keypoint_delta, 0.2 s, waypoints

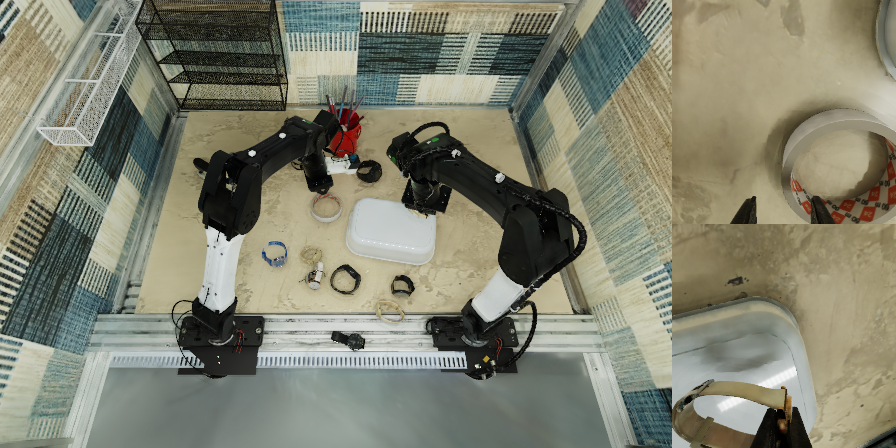R 226 767 453, 27 96 10, 89 -20 -40, 8. L -43 834 568, 12 99 8, 25 5 -97, 30. Camera 892, 0 88 47, 100 0 0

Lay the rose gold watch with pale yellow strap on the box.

R507503506511497501496500508 L500500500501500496499499504
